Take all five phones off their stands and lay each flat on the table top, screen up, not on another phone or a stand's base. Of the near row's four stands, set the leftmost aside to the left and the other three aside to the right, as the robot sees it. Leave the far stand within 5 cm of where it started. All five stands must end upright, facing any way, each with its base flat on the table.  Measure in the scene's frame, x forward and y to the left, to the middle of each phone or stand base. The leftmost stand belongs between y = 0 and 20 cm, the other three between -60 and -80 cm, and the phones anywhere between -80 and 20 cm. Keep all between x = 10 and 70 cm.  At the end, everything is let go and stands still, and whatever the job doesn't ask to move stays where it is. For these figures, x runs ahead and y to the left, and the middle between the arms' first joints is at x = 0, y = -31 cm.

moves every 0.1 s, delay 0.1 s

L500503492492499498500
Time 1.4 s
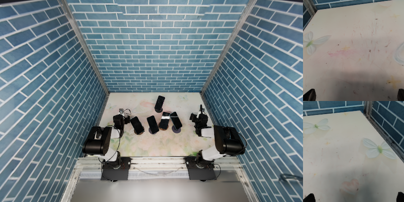C550 R605697373532541585594494467093 L427699374485545588598515509094

L500505485484497496500
L502495470473495492500
L503483460466493488500
L502454463470487486500
L500437465473482485500
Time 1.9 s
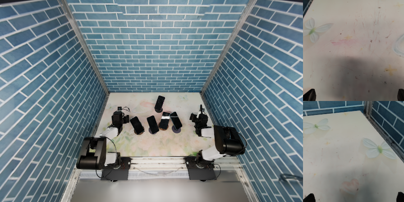C550 R605697373532542585594494467093 L427689369485564576599509513094

L503437464480475487500
L505441460486470490500
L520469449490469493500
L529486443493468495500
L538506438496470497500
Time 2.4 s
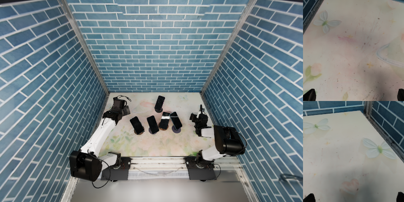C550 R605697373532542585594494467093 L438666360479575563593496536094

L539514438498470499500
L541516443500474502500
L543516450501477504500
L539510460503481505500
L534505467504485506500
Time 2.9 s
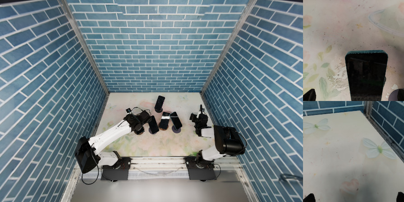C550 R605697373532542585594494467093 L465675339470579554586497551094

L519500478504488506500
L510497485504492507500
L496494491503494507500
L489492495502496507500
L487491497502498507500
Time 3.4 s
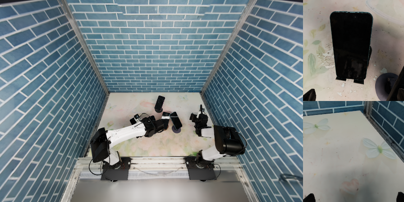C550 R605697373532542585594494467093 L475677333467578553581495559094

L488491498501499508500
L488491498501500508500
L488491498501500508500
L489493498500500508500
L491496498500500506500
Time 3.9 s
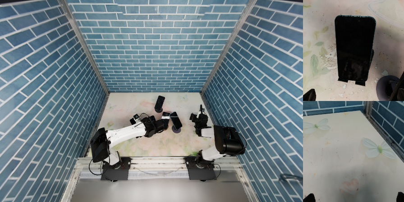C550 R605697373532542585594494467093 L473675333464576554580496560094

L494498499499500504500
L497500499
hold
hold
hold
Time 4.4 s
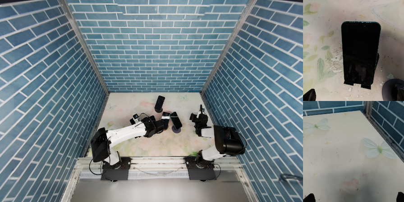C550 R605697373532542585594494467093 L471675333461575553580500560094

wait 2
L503503511503506497500
L505506523505511494500
L499509532507513492500
L492508537509513491500
L490509537509512491500
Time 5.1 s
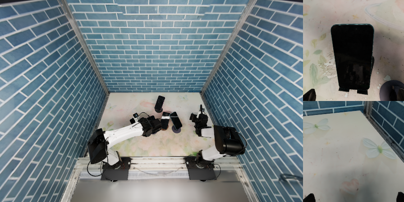C550 R605697373532542585594494467093 L469678339468575558585496553094

L492510535508512491500
L493518532505509493500
L494525529503506494500
L497524522501503495500
L498521516500502496500
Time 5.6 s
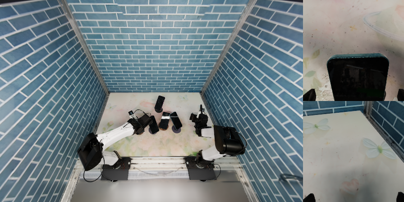C550 R605697373532542585594494467093 L460686349472574562587493549094

L501512511501501496500
L500506507502499497500
L502503504502499496500
L502503504502500496500
L502502504502500496500
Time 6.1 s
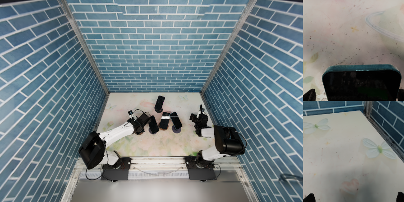C550 R605697373532542585594494467093 L459688350471574561587494549094

L502502504502499496500
L502502504502500496500
L502502504502500496500
L502503503502500497500
L503502501
L503500501
L502499500
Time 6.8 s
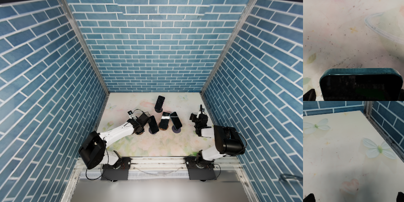C550 R605697373532542585594494467093 L460688351472573562586491549094

hold
hold
hold
hold
hold
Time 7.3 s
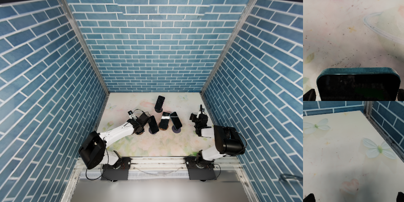C550 R605697373532542585594494467093 L460688351473573562587490549094

hold
hold
hold
hold
L500501499499500500465
L500501500499500500465
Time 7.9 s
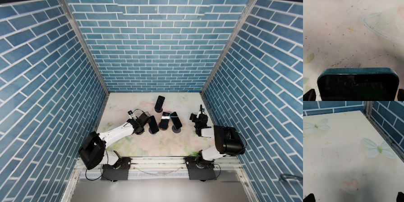C550 R605697373532542585594494467093 L460688351473573563587490549079

L500501500499500500480
L500501499499500500489
L500501499499500500489
L500501499499500500489
L497492502
L495484505
L493471499495501499490
L494458493492502499490
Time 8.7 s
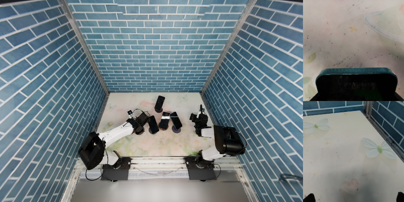C550 R605697373532542585594494467093 L458687351473576559587493549071

L499455493482506494490
L500462492472508491490
L488472511468505489490
L478481526467503489490
L469494547472500488490
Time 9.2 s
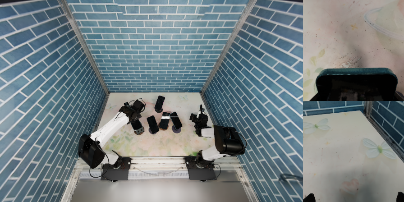C550 R605697373532542585594494467093 L454671357483591537586495551071

L467499561478499486490
L472516566486500487490
L478529568493500488490
L488552548494501490490
L495566535496502492490
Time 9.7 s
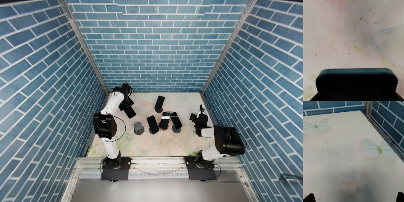C550 R605697373532542585594494467093 L440680382494599515581496558071

L501573518496502494490
L502578507495501495490
L501569503496500497490
L500558503497500498490
L499539505499499498490
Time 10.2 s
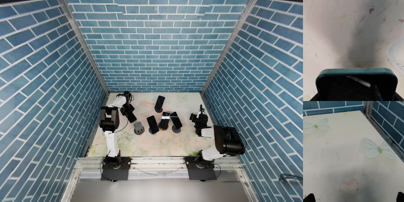C550 R605697373532542585594494467093 L439708381498600502582501557071

L499527505
L499515505
L499510503
L499506504
L499506503
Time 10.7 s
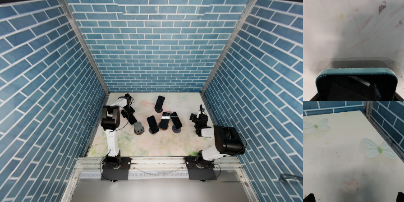C550 R605697373532542585594494467093 L439713382498600503582499558071

L499506501
L499506501
L499506500
L500505499
L500503499
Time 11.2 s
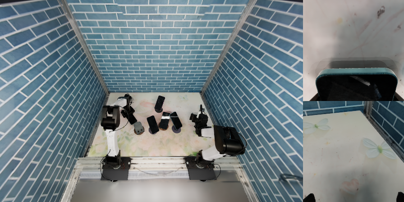C550 R605697373532542585594494467093 L439715383499600503581499558071

hold
hold
hold
L500500500499500500521
L500500500499500501521
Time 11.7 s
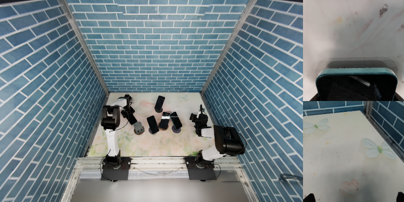C550 R605697373532542585594494467093 L439715383499600503581499558076

L500500500499500501516
hold
hold
hold
L501484498
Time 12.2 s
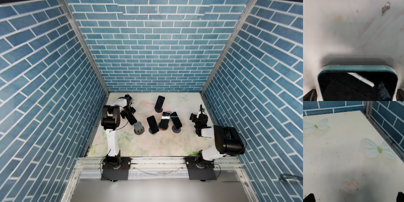C550 R605697373532542585594494467093 L439715382499600502581499558091

L501470493498500500500
L504454489501498504500
L507441488505496507500
L517429476509497511500
L528423467512498514500
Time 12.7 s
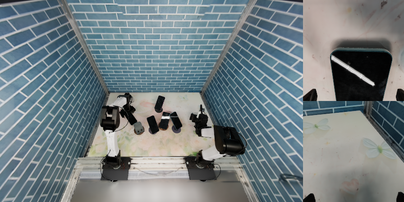C550 R605697373532542585594494467093 L441704379495600502580502560091

L536420464516499514500
L536423463518498514500
L539434467520496513500
L544441470523496512500
L554460467523497510500
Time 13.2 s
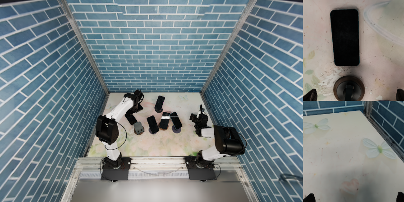C550 R605697373532542585594494467093 L462676366483595524583501555091

L561473465524499508500
L561494460521500508500
L559510457518501509500
L551519461515502509500
L547524467513503510500
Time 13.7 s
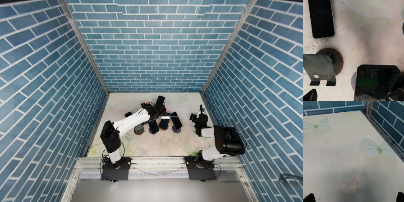C550 R605697373532542585594494467093 L493674346480587545590497544091

L531520478510501508500
L521512487509501506500
L509499498509499502500
L503492504508498500500
L499491506507498500500
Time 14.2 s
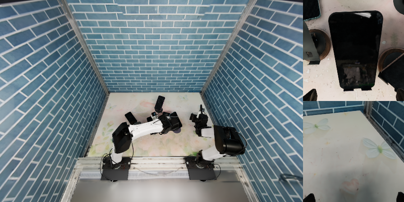C550 R605697373532542585594494467093 L503682338476583550591501541091

L498492505506499501500
L497494505505500501500
L497494505504500502500
L497495504504500501500
L498496502
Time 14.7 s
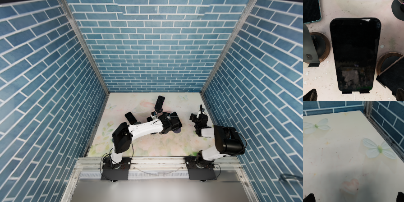C550 R605697373532542585594494467093 L503681339476581553591500542091

L499497501
L499498500
hold
hold
hold
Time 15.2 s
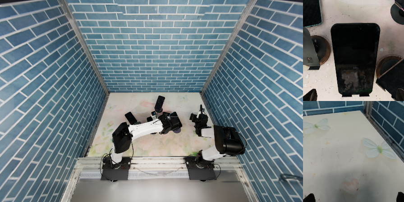C550 R605697373532542585594494467093 L502681340475580555591500542091

L499504508500501500500
L498509516501502500500
L496514523502502501500
L493518529
L492521528
L493525525501501501500
L493525518
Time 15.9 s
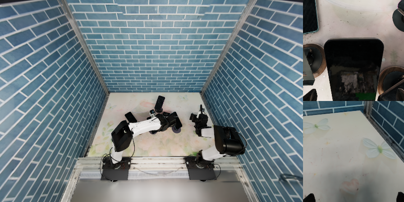C550 R605697373532542585594494467093 L499686348474579556591500542091

L494522514499501502500
L496516508499500502500
L497510504
L498510502
L498510501498500503500
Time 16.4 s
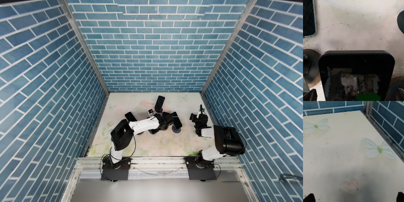C550 R605697373532542585594494467093 L497689351474579556590499543091

L498509501
L498509501
L498509501
L498509501
L499508501
L499505501
L499502501
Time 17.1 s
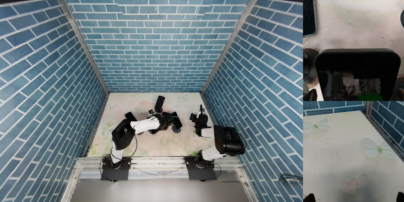C550 R605697373532542585594494467093 L497692351472579555590502543091

hold
hold
hold
hold
L501499500500500499468
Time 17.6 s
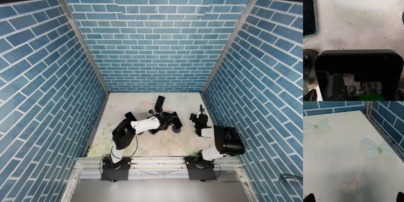C550 R605697373532542585594494467093 L497692351472579555590503543091

L501499500500500499468
L501499500500500499482
L500499500500500499488
L500499500500500499488
L500499500500500499488
L499491504
L497482508
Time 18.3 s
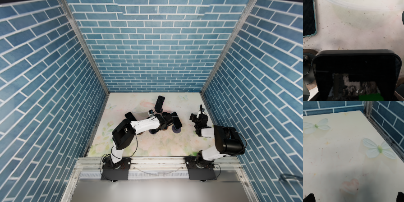C550 R605697373532542585594494467093 L497692351472579555590503543072

L495470504496501499490
L497458499492503498490
L494457495479506495490
L490461493467509493490
L486464513466506486490
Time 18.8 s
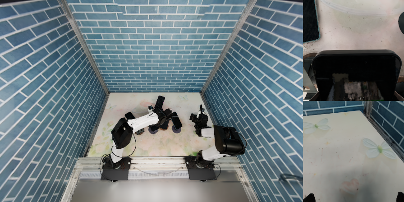C550 R605697373532542585594494467093 L495681355476587544591505540072

L486469530469504482490
L494494546476503481490
L503515553482504481490
L505546544485505484490
L506564537488504487490
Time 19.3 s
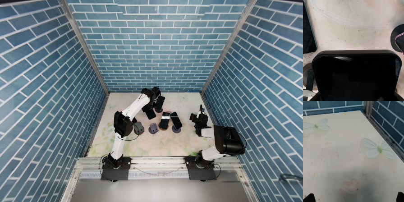C550 R605697373532542585594494467093 L488678378493598520590497543072

L504574521489504490490
L503578513491503493490
L504570505493502494490
L506558504495501495490
L508538504498501495490
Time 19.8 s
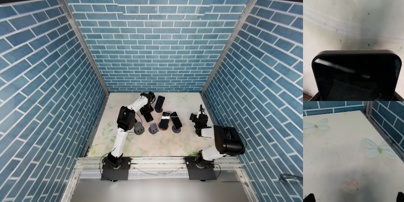C550 R605697373532542585594494467093 L483708381495600503590503543072

L508525502499501495490
L508513501500501495490
L508507500500500496490
L507504500500500496490
L507503499499500496490
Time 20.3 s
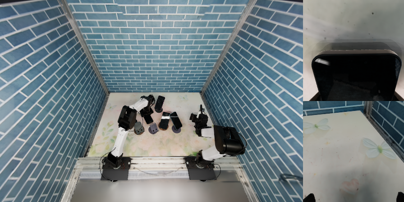C550 R605697373532542585594494467093 L484713382496600504591502542072

L506503498499500497490
L506502498498500497490
L505502498499500497490
L504502499
L503501499
